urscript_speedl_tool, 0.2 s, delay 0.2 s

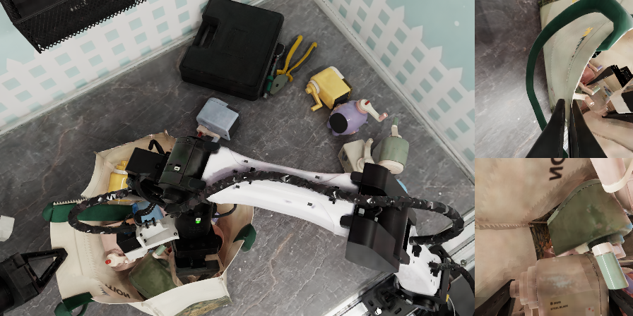R -84 684 57, -15 78 -60, -27 55 79, 87. L -286 633 65, 53 62 58, 67 -73 16, 4. Camera 820, 0 94 35, 100 0 0

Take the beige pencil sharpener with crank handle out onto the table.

speedl(in_tool([-0.009, -0.001, 0.009, -0.01, -0.02, 0.01]), a=5) # right
rq_move(39) # right
speedl(in_tool([0.000, 0.000, 0.000, 0.00, 0.00, 0.00]), a=5) # left
rq_move(255) # left
